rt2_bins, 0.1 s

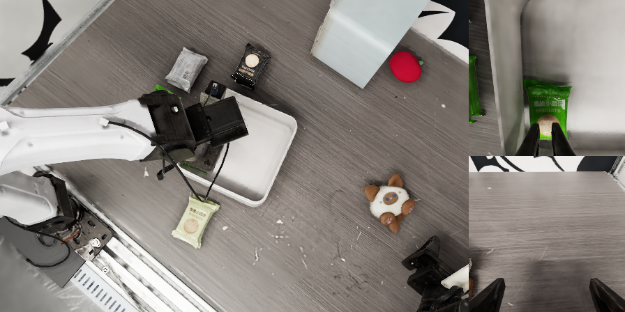R 378 -308 52, 87 -5 -49, -5 -100 2, 85. L 258 180 42, 19 8 -98, 25 -97 -3, 11. Camera 145 5 763, 19 15 -97, 62 -79 0

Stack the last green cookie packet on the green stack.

0 128 128 128 128 128 128 0 128 128 126 128 128 129 225
